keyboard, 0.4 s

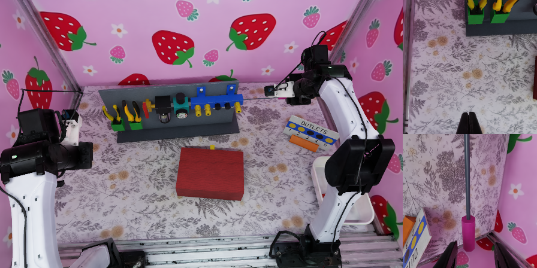R 317 658 602, -8 85 53, -7 -53 84, 42. L -321 611 325, -3 87 49, 100 0 5, 0. Camera 874, 1 84 55, 100 -1 0

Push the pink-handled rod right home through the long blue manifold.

R> r1
